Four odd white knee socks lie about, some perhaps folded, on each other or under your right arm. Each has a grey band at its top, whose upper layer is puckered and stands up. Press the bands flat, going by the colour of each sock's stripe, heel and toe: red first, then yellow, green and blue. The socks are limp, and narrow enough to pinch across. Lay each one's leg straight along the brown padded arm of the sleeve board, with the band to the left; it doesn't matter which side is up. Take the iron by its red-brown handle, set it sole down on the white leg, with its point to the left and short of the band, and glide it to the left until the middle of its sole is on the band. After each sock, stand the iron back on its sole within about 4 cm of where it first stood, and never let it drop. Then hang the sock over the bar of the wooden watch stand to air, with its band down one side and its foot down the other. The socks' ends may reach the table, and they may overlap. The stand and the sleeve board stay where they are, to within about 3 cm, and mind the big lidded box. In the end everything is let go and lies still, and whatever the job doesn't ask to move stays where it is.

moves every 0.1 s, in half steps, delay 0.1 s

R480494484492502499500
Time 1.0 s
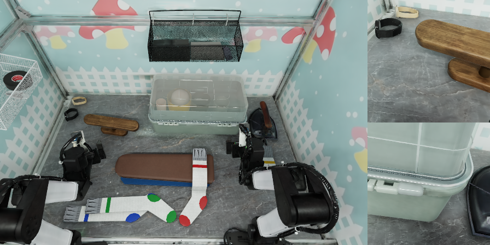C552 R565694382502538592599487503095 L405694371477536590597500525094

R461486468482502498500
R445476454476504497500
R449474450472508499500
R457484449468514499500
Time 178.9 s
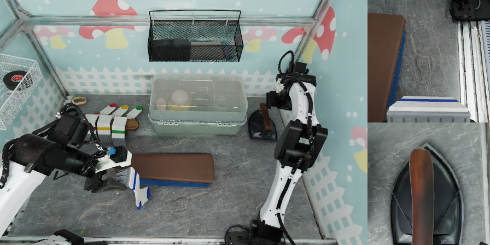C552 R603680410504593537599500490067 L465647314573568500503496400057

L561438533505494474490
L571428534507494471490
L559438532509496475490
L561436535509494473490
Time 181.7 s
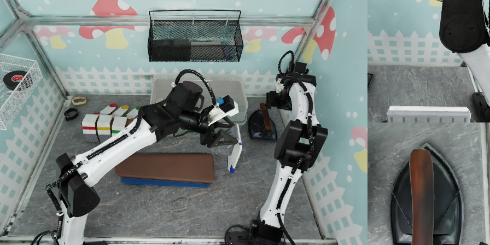C552 R603680410504593537599500490067 L543635344593536492494492400056

L470560535513494507490
L450558531515494512490
L432540531519494512490
L422522530521496512490
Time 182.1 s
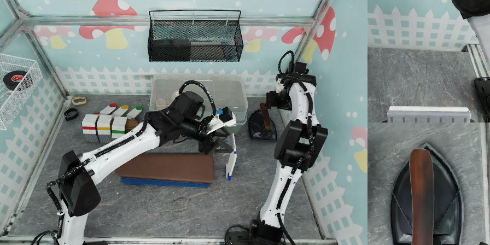C552 R603680410504593537599500490067 L540649344589544490495488401056

L421520526523496514490
L421534524520498518490
L419546522518498522490
L419552522516498524490
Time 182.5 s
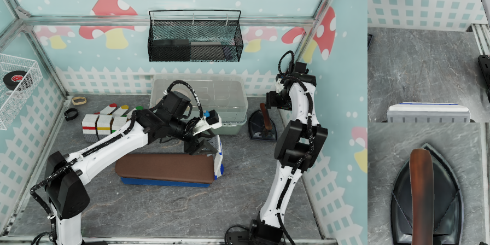C552 R603680410504593537599500490067 L529653345585552492496491401056

L415552521516500524490
L415550521517500526490
L414548519517500526490
L414548519517500526490
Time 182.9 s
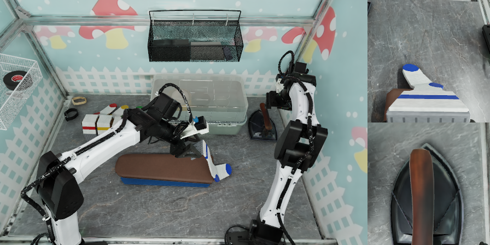C552 R603680410504593537599500490067 L515663346576564492497491400056

L412550519515502526490
L411550521515502528490
L410554519515502530490
L410556517515502532490
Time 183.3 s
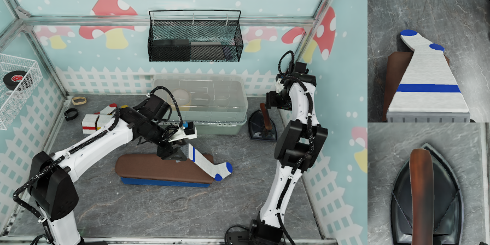C552 R603680410504593537599500490067 L505669347568572492497491400056

L410554517514502536490
L408554518514502538490
R496522502504498500500 L406556518514502540490
R494544503508496499500 L404560518512502541490
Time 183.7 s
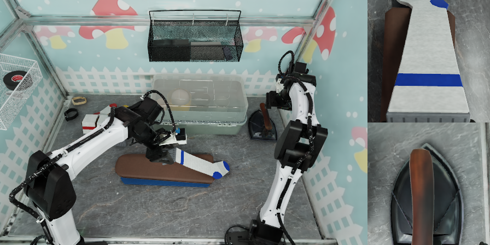C552 R603680410504593537599500490067 L493677347556583493498492400056

R491564505512494499495 L402560518512504543490
R490552515520494498495 L402560518511504545490
R495526528527494495500 L400564518511504545490
R496510534529494493500 L398568515509502547490
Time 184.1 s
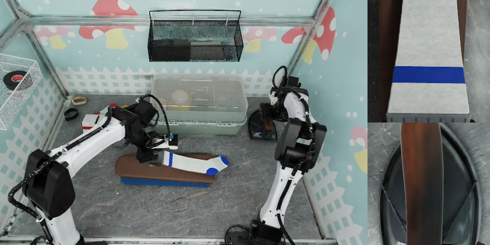C552 R602699406501595532599502490062 L480685349538593495498495400056

R498500534527494495500 L398568515507502545490
R499496528523494494500 L406560516508502543490
R497488524519494496500 L422550516506504535490
R496480520515496496500 L430544515505504529490
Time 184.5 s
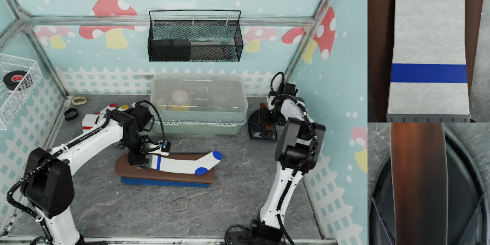C552 R602703408502593538600501491062 L470691349522597496499496400056

R494474515512496497500 L436540511504504523490
R495476512510496497500 L441540510502502518490
R495478508508496499500 L449536511502502516490
R493478505508496499500 L463526512505502513490
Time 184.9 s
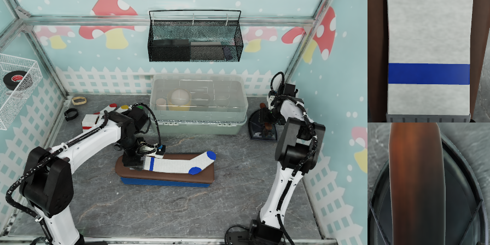C552 R602703410503592540600501491062 L463695349514599496498496400056

R493478505508496499500 L466524513505502511490
R493480505506496499500 L467524511505502509490
R497480506506498499500 L465524510505502509490
R498486504 L463522512505502509490
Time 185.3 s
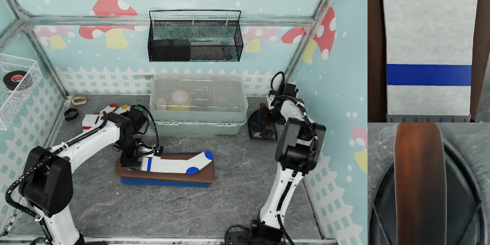C552 R602702410503591542600500492062 L460697349511599495498495400056

R498494502 L465518512505502509490
L470514513505502507490
R498504498498500500460 L475512511505502507528
R498506498498500500460 L479512510505502507528
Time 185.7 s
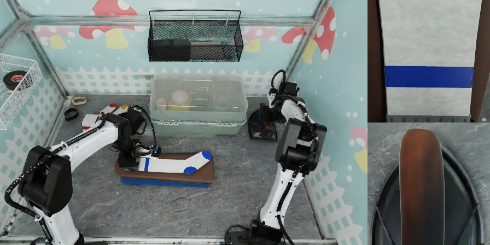C552 R602700411503590544600500492044 L458698350510599495498495400059

R498504498498500500460 L479512510505502507525
R506504499498500498473 L481512508506502505500
R508504499498500498473 L481512508506502505500
R506504499498500498473 L485508508506502505500
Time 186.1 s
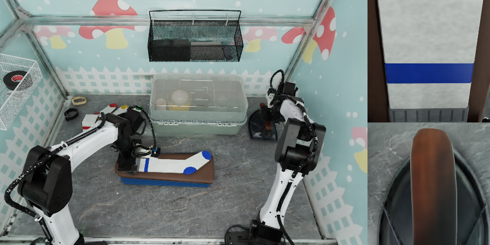C552 R600700411502590544600501493028 L457699350509599495498496400084

R506504499 L491500509506502503500
R506504499 L495500506
R504502498
R504504498
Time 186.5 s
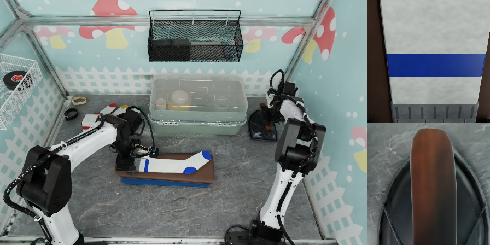C552 R600700411502590544600501493028 L455700351508600498497498400084

R504502498
R504502498
R504502500
R504502500
R504502500
R504502500
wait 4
L485478494
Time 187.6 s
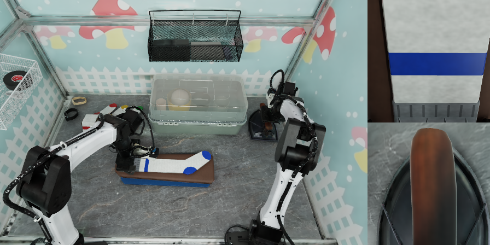C552 R601700411502590543600501494028 L455700351508600498497498400084

L469456491
R503492506504500498490 L451436487
R503480512508500499490 L443426486
R504474517510500497490 L449430487
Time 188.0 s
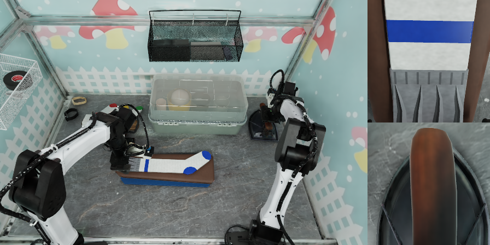C552 R601700411502590543600501494028 L450694350508600498499498400084

R506460523517500496490 L444444480498502498500
R509446531523500494490 L439456471496500498500
R510428535525500495490 L429474464496498496500
R512410539529500493490 L426490458495498493500
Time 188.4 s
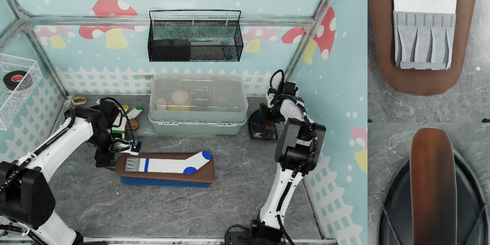C552 R601700411502590543600501494028 L440685348509600501501501400084

R513386526525500495490 L427506452493500493500
R515364512521502496490 L430510456495500493500
R511346491518506498490 L438510461497502492500
R508350501523508496490 L464504476499504494500
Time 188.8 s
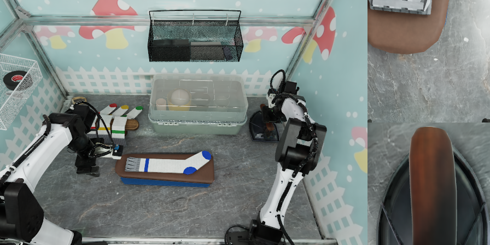C552 R602699407501593537600500495028 L425685341511599500507499400084

R506354519533508495490 L489502489499506494500
R501354530537506496490 L506502497498508496500
R500354536541506496490 L508504497496506496500
R500354536541506494490 L508504497496504498500
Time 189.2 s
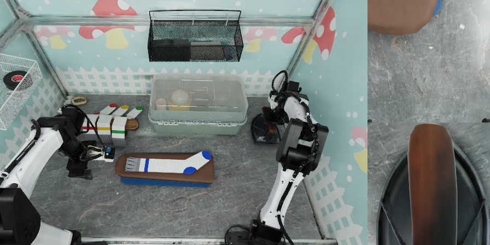C552 R602699405501594533600500495028 L422684340512599500506500400084

R502354538541506494490 L506504497496504498500
R502356538541506494490 L504504498
R502360540543504494490 L504504498
R503364545545504493490 L502504498
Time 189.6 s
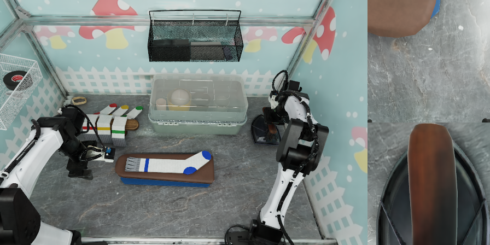C552 R602698403501595531600501493028 L422684339513599500505499400084

R502356520539502494490 L481506490496498498500
R501364506531502495490 L469506487
R499384490521500496490 L454508477498496496500
R498416480512500499490 L448506474500496496500
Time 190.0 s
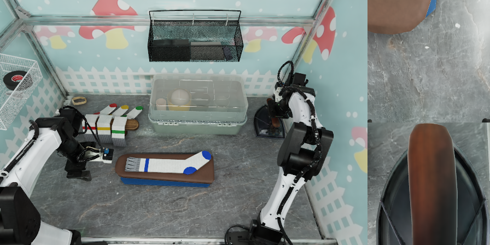C552 R603684404504591541600500491028 L420686338514599498505497400084

R499446474504500500490 L452500475
R500470480 L468494483504500498500
R499480492 L473494485
R502478504508498499490 L477496486504500498500
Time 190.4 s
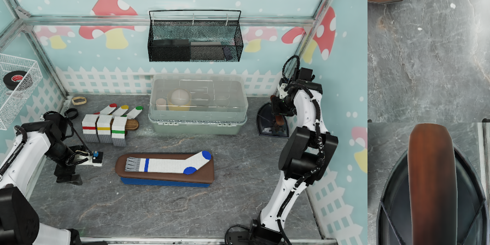C552 R602677400504592539599501489028 L413687335516599498508497400084

R503474514514498497490 L475498485
R504472519516498498490 L479498486
R504472519516498498490 L481496488502498498500
R504472519516498498490 L481496490
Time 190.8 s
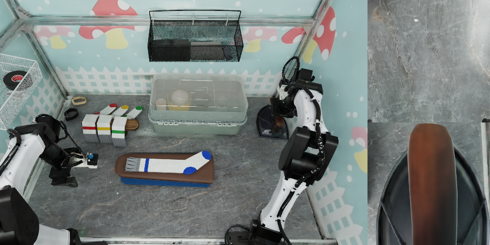C552 R602677398503593537599501489028 L410687333517599498508497400084

R504476519514498497490 L485496490
R502484516510498497490 L489496491
R501496512506498499490 L489496491
R499504506 L491496491
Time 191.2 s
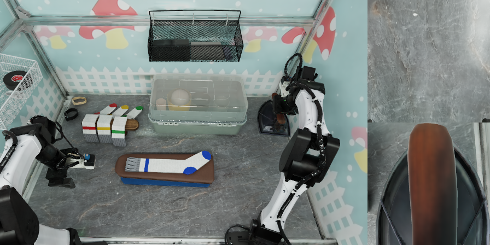C552 R603673400504590543599501489028 L408687333517598499509497400084

R500508502 L493496491
R500508500 L497496494
R500508500 L499496494
R500508500 L499496494
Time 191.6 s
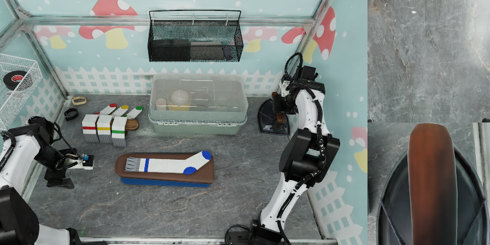C552 R603673401504590544599501490028 L407687332517598499508497400084

R500508500 L498498496
R500508500
R500508500
R500508500
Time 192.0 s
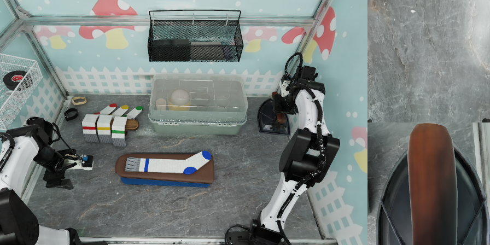C552 R603673401504590544599501490028 L407686332517598499509498400084

R500508498
R495508473498494500490
R491508449498486500490
R486504422498480500490
R484490406498478500490
R484480406502476500490
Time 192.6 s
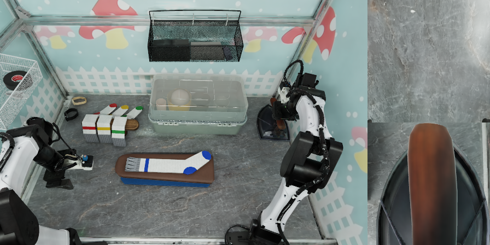C552 R602677393501591543600501495028 L407686332517598499509498400084

R481478412504472500490
R473484417504468502490
R465498416500466504490
R450508418495462506490
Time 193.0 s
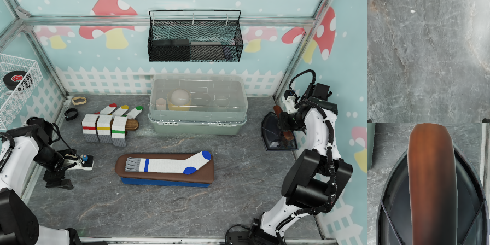C552 R602672379500589546600498505028 L407686332517598499509498400084

R438514417493458509490
R422518421491454511490
R409518426491450513490
R398518437490448515490
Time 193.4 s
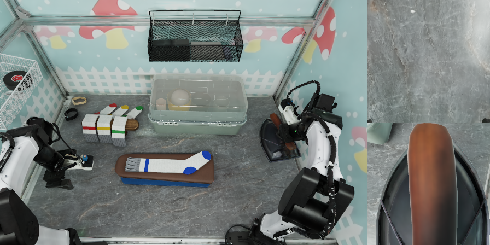C552 R596671366495589546597493524028 L407686332517598499509498400084

R389518448490448517490
R379520461488446519490
R371522468488446521490
R370524470486448523490
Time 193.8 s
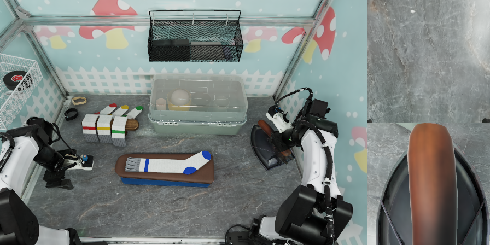C552 R586670361489589545590490542028 L407686332517598499509498400084

R373524466484450520490
R377524463482452520490
R379524461480452518490
R382524459480454518490
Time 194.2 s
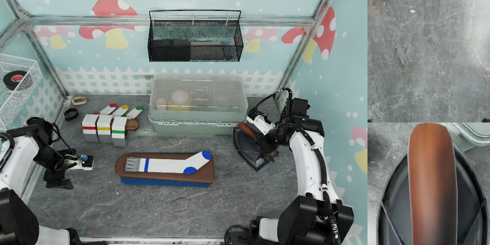C552 R568670360477588541576489564028 L407686332517598499509498400084

R382526459478454518490
R384526458476454518490
R384526456476454518490
R386526456474454515490
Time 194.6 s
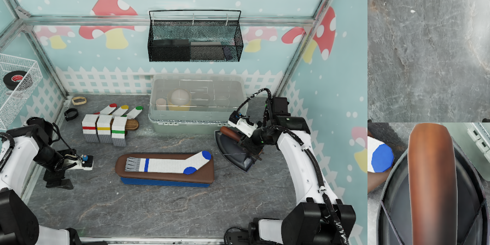C552 R555670358470588537562489578028 L407686332517598499509498400084

R386526456474454515490
R388526456472454513490
R390526460473454511490
R389526464471454511490
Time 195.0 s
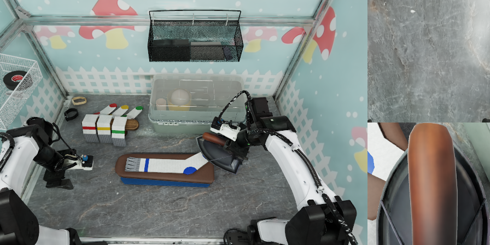C552 R540670354463588529544489589028 L407686332517598499509498400084

R391520468473454509490
R390512472475456509490
R388508472477456510490
R388508472475462509490
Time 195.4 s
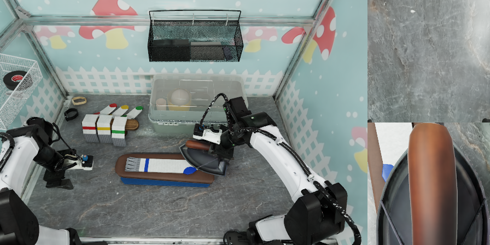C552 R526671351458589519523490597028 L407686332517598499509498400084

R388514472475466507490
R390518476473476507490
R391520481473484505490
R393524485473492505490
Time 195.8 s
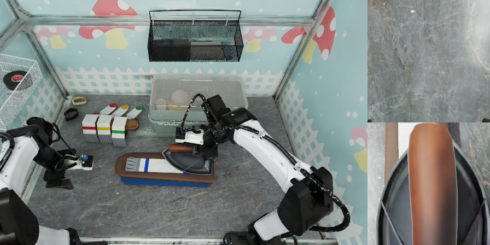C552 R509671350455589511506491599028 L407686332517598499509498400084

R397528489476498503490
R425540490477500504490
R453550491478502502490
R483558488476504495490
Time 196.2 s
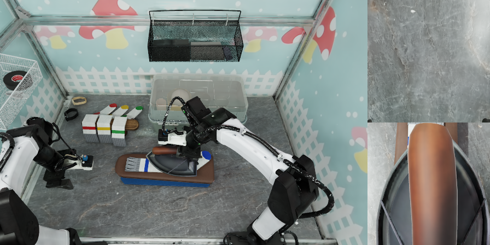C552 R497673349452587508503492600028 L407686332517598499509498400084

R500570484475504491490
R511584475470504483490
R521592468466504476490
R526592467463504472490
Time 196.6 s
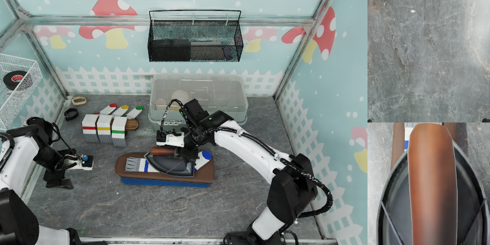C552 R497676350452587509505493600028 L407686332517598499509498400084

R530592463463504470490
R512584463465504474490
R498582462465504474490
R482582464465504474490
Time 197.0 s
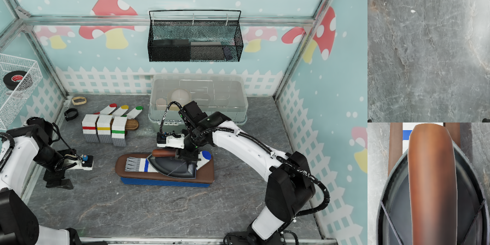C552 R498679350456589508507494600028 L407686332517598499509498400084

R470584465465502474490
R458580463464502476490
R450576463466500478490
R439578463466500476490
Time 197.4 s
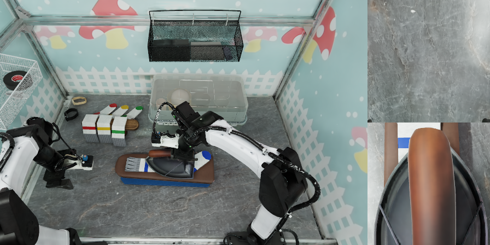C552 R492680351458590507508496600028 L407686332517598499509498400084

R435578465468500477490
R433580467470500475490
R433582467471500471490
R431586467471500471490
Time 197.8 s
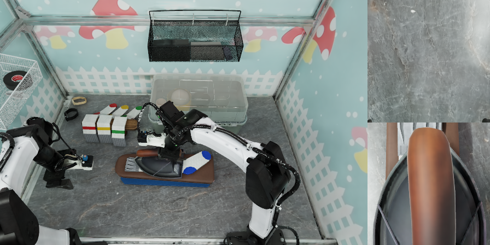C552 R482680351458591507507496600028 L407686332517598499509498400084

R431588467471500469490
R443590464471500469490
R456592461471500467490
R472594459471502467490
